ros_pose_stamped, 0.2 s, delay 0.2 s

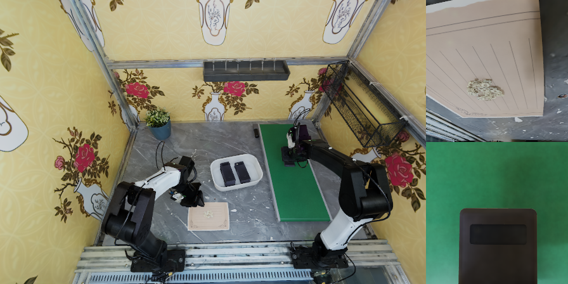R 419 -281 102, 47 -6 -88, -7 -100 3, 47. L 203 143 66, -19 -47 -86, 96 -28 -6, 3. Camera -119 85 871, 64 0 -77, -2 -100 -2
right_pose: {position: {x: 0.4192, y: -0.2809, z: 0.1025}, orientation: {x: 0.969, y: -0.029, z: 0.243, w: 0.023}}
right_gripper: {position: 0.0470}
left_pose: {position: {x: 0.2027, y: 0.1428, z: 0.0659}, orientation: {x: 0.766, y: 0.586, z: -0.227, w: 0.134}}
left_gripper: {position: 0.0028}

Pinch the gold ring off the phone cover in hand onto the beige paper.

right_pose: {position: {x: 0.4571, y: -0.3230, z: 0.0979}, orientation: {x: 0.968, y: -0.012, z: 0.249, w: 0.005}}
right_gripper: {position: 0.0034}
left_pose: {position: {x: 0.1933, y: 0.1538, z: 0.0491}, orientation: {x: 0.780, y: 0.587, z: -0.175, w: 0.129}}
left_gripper: {position: 0.0000}
